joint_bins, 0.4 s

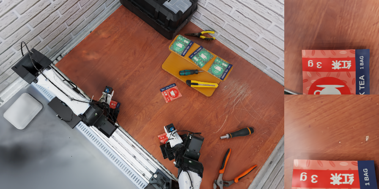R joints 23 59 20 -29 -24 -39, 159 -166 32, 16 51 -85, 92 -40 -7, 77. L joints -86 79 39 -59 -24 -109, 79 151 45, 40 17 -90, 37 -93 -1, 88. Camera 32 -116 957, 22 20 -96, 66 -75 0

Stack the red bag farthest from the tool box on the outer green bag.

129 128 130 132 127 130 205 128 128 128 128 128 128 255
